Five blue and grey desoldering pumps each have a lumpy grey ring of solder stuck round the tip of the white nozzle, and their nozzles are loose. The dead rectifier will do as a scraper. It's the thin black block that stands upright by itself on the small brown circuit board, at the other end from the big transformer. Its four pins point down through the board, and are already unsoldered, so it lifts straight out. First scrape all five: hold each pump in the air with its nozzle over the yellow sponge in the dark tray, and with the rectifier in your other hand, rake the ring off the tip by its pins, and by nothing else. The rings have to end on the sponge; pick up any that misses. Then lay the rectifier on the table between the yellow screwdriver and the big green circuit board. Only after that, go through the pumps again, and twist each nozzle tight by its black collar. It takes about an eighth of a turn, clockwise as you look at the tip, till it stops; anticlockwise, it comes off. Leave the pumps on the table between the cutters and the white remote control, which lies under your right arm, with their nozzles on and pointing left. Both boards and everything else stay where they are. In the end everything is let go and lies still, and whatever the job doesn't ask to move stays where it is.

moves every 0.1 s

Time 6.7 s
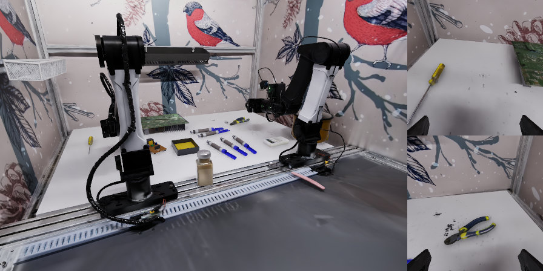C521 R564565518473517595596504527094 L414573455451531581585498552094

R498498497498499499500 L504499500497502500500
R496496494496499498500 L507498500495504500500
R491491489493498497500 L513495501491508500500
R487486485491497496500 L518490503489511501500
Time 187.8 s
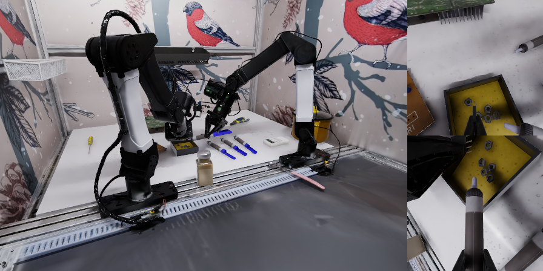C521 R503583450452583471535548580018 L475585455494564577599498510003

L497504497498500502498
L498502498
hold
hold
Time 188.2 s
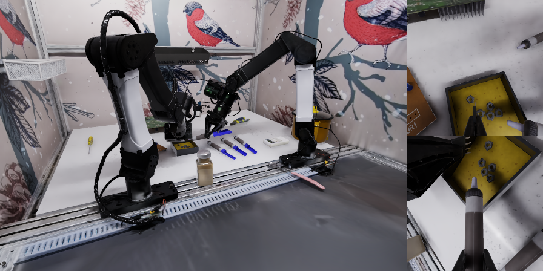C521 R502582450452583471535548580018 L475586455493565576600499509003

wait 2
L496494497
L492489495
L483481493
L477475492
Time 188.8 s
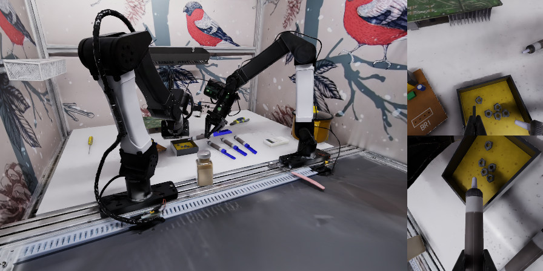C521 R502582450452583471535548580018 L470581454491563577599500512003

L470480495
L467487498497504500498
L478495500496506500498
R500498500501499501490 L481497507497507499498
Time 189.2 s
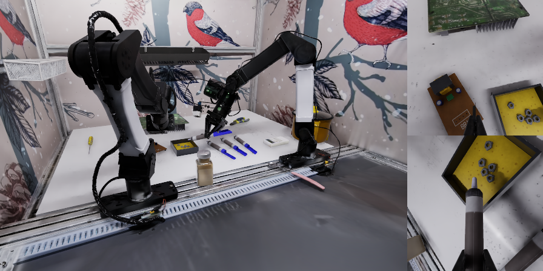C521 R502582450452583471535548580018 L457578453487565575599501516003

R500497500 L481495514500508498499
R500495501501498502490 L474493519501507498498
R500495502502497502490 L471495522501507498498
R500495503502495503490 L474493525503508498498
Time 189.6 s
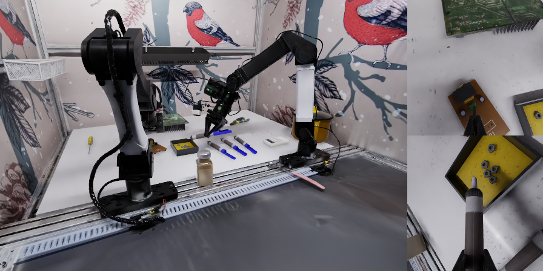C521 R502581450451582471533548581018 L445578457487568572598501517003

R500495503503495504490 L474492527504509498498
R500495503502496503490 L486491522505509499498
R500495504503495504490 L485490522505508499498
R500496505503494505490 L482490523505508499498
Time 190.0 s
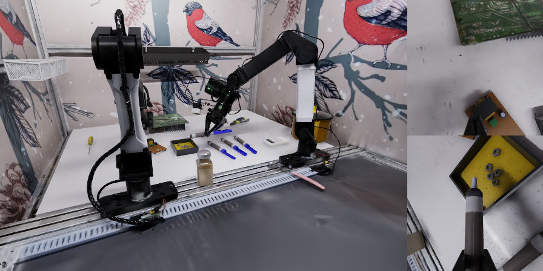C521 R502580450450581471527547584018 L436578462489568572599500515003

R499497506504493506490 L471491527505506499498
R499498506503495505490 L480492521505505499498
R499499505504494505490 L482493521505507499498
R500500506504493506490 L480492522505507499499
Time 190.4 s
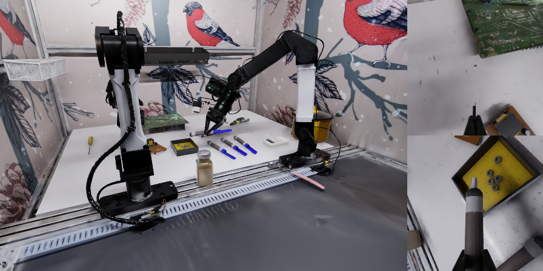C521 R502579452447580471520545587018 L426578467489568573599500515003

R500500507505492507490 L470492526505506499498
R500500506504493506490 L479493520504505499498
R499499505505492507490 L482495519503506498498
R499499505505491508490 L481497520502506497499
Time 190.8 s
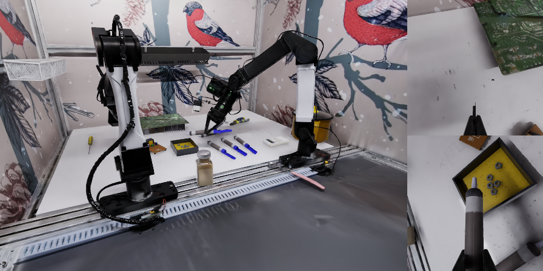C521 R502579453445578470512543590018 L415576473489566574599500515003

R499500506505491508490 L476499520501505496498
R499499508506490510490 L474503520500504492498
R498499509507488511490 L478507519498504488498
R498500509508486512490 L485511518496503482498
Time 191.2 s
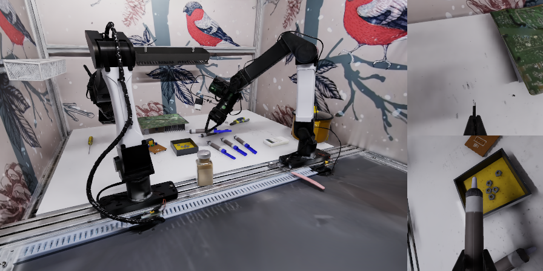C521 R502579456441574470500538593018 L403576479491567574599496516003

R498500509508485513490 L492514515494502478498
R498502509508485512490 L499517511492501473498
R498504508508485512490 L502519510491500470498
R498506507507485511490 L503520508491498468498
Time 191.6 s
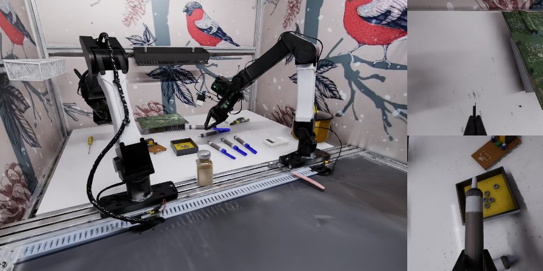C521 R501577460435569468483527595018 L396579484502572569596479518003

R498508507506485511490 L504521506490497467498
R499510507506485510490 L506521505490497467498
R499510507506484510490 L506519506490497467498
R498507507507484511490 L507520505491497468498
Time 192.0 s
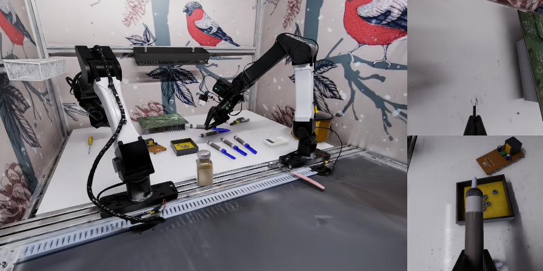C521 R501578462432565465468518593018 L392584488517575564588459525003

R497505508507484512490 L508520504491497469498
R496502507505488509490 L512516500493499475498
R495501506504490508490 L514515498494499479498
R495502504503491507490 L515514498496500483498
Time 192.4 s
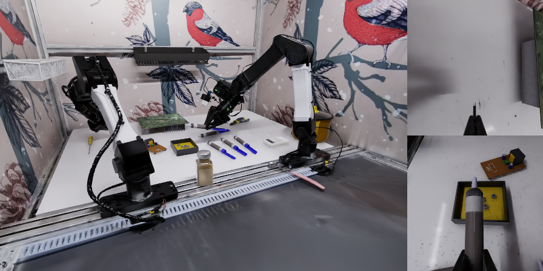C521 R501578464431561461457507590018 L391589489527576559579447531003

R496504504502492506490 L512513501497500485498
R497505504500494504490 L510512501498500487498
R497505504500494504490 L509512500499500488498
R497504504500495503490 L510511499500500490498
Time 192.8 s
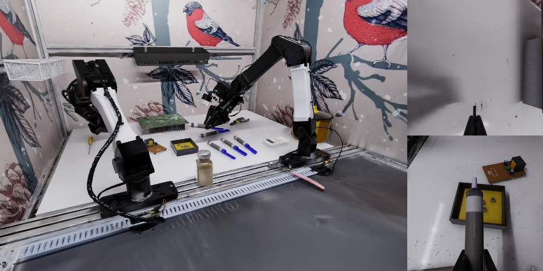C521 R500578465430559459451502587018 L391592489531576558576444533003

R498504504500495503490 L509511501500500491498
R499505504499495502490 L509512502500500492498
R499506502498496501490 L509512502500500492498
R500507501497498500490 L509509502501500493498
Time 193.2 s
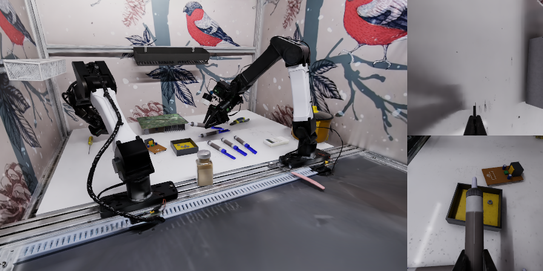C521 R500577467429557459448497585018 L392594489532576557575443534003

R500507499496499499490 L508505502502500493498
R500507499496499498490 L508504502502500493498
R500507500496499498490 L509505502501500493498
R501506500497500498490 L509505501501500493498
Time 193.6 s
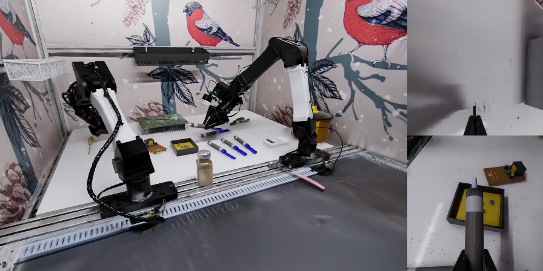C521 R500578467430557457447499585018 L392593489533575558574442533003

R501503500 L508506501501500494498
L507506500500500495498
L505506499499500497498
L503503499
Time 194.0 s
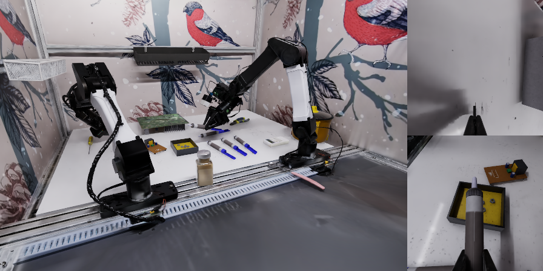C521 R500579467430557456447500585018 L393595489536573558571438533003

hold
hold
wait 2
L500499500500501501514
L500499500500501500513
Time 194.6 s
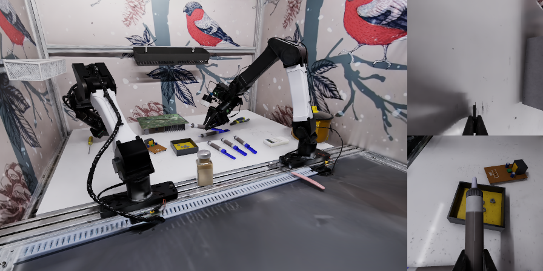C521 R500579467430557456447500585018 L393595489537573558571438533010

L500499500500501500509
hold
hold
hold
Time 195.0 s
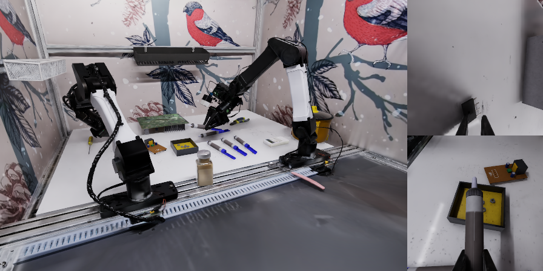C521 R500579467430557456447500585018 L394595489537573557571438534015

L497495498
L495491496
L493486490
L489481486
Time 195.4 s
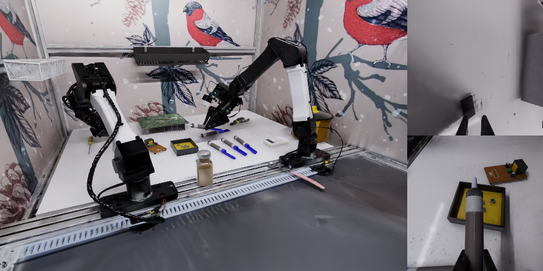C521 R500579467430557456447500585018 L394595488538573556571437533015

L493473484501499501526
L498465486502499502526
L510450485503500503515
L518439482504501503500
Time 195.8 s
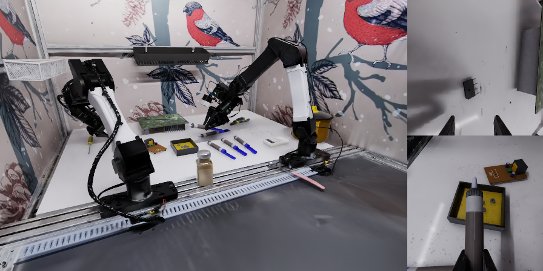C521 R500579467430557456447500585018 L394589483539573556570437534040

L528438479506504503510
L535443478509506503510
L542460478511510503506
L544473481513512503500
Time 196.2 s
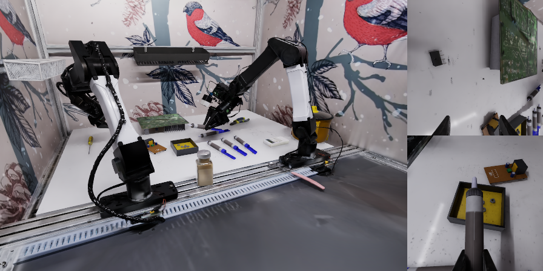C521 R500579467430557456447500585018 L404576475541570558571436528050

L539480489514512504500
L539482492516514505500
L539481493519514506500
L535480493519513506500
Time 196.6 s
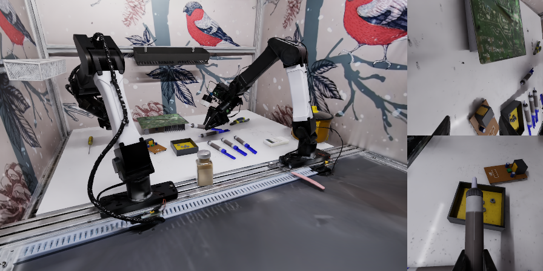C521 R500579467430557456447500585018 L417576470549565559574434512050

L537479493520514506500
L537479494521515506500
L535482493519513505500
L538482492519514505500
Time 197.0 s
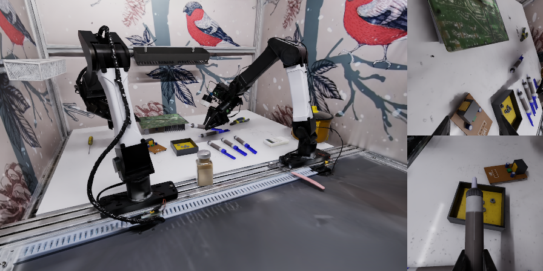C521 R500579467430557456447500585018 L428574466555558560575434494050

L540482491520514505500
L537483491519513505500
L538483491519514504500
L539483491520514504500
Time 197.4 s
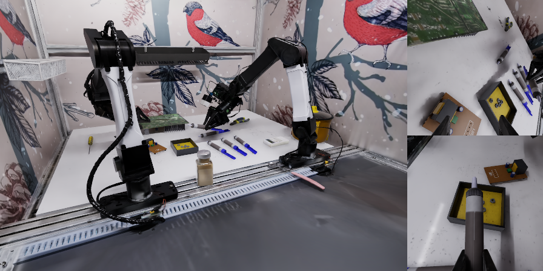C521 R500579467430557456447500585018 L440573462562551559574437476050

L536484491519513504500
L539484489519513504500
L539484489520514504500
L537485489519513504500
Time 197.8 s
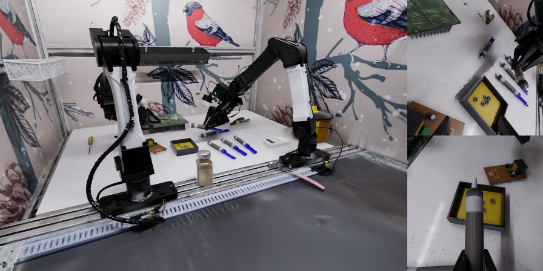C521 R500579467430557456447500585018 L453572458569544557571443458050

L538486489519513503500
L539486489520513503500
L536486490519512503500
L538487493519512503500
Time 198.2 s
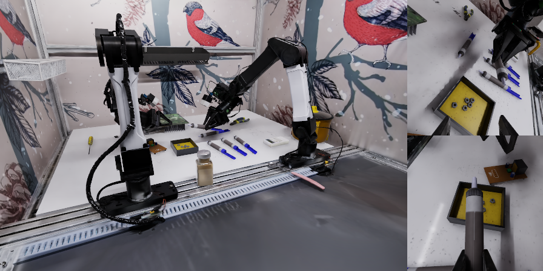C521 R500579467430557456447500585018 L465571454576539552565450442050

L537488496518511503500
L532490497515509502500
L527491503512505501500
L521491507510502501500
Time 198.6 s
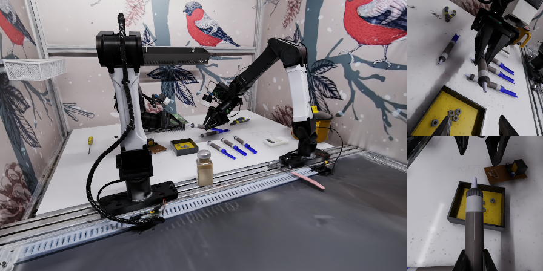C521 R500579467430557456447500585018 L476571453581535547558457431050

L519493509508501501500
L515495509507499501500
L507497508505498501500
L505500507503497501500
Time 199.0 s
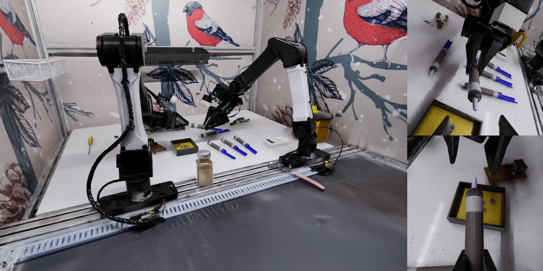C521 R500579467430557456447500585018 L481570454583532547556461427050

L504501507502497501500
L506502507501497501500
L506503506501497501500
L506504506501497501500
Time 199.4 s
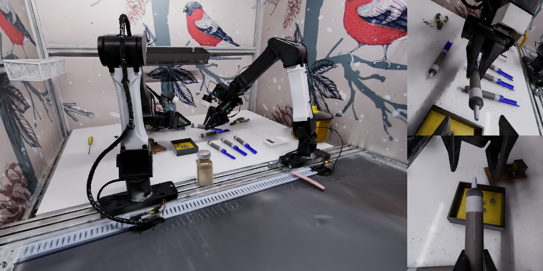C521 R500579467430557456447500585018 L483571456583532547556461427050

L505503506501497501500
L503502505501497501500
L501500503502497501500
L499499503502497501500
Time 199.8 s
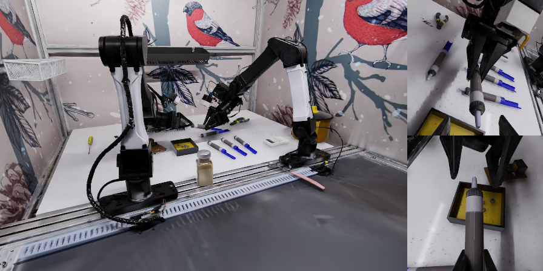C521 R500579467430557456447500585018 L484571457582532547556461427050

L499500502502497501500
L499500501501497501500
hold
hold
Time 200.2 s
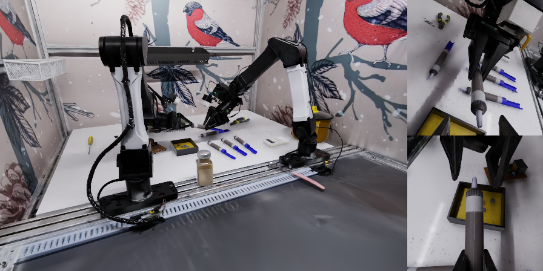C521 R500579467430557456447500585018 L484572457581532548558461428050

L500498501
L500497501
L500497500
L500497500
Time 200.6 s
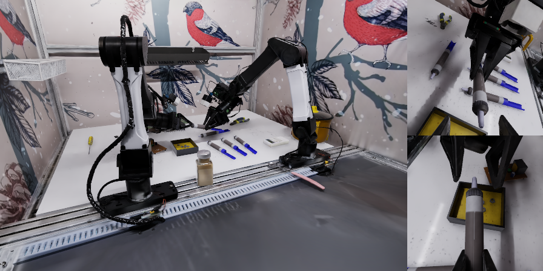C521 R500579467430557456447500585018 L484572457581533549559462429050

L500497500
L500497500
L500498500
hold
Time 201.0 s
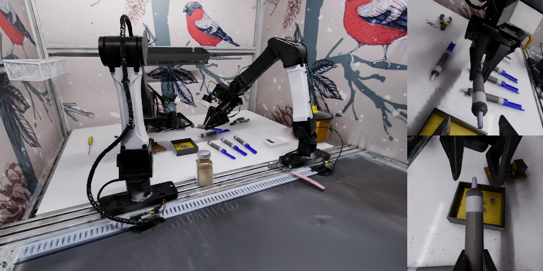C521 R500579467430557456447500585018 L484572458581532550559462429050

hold
hold
L504501501500500500493
L507502502500500500493
L506502502500500500487
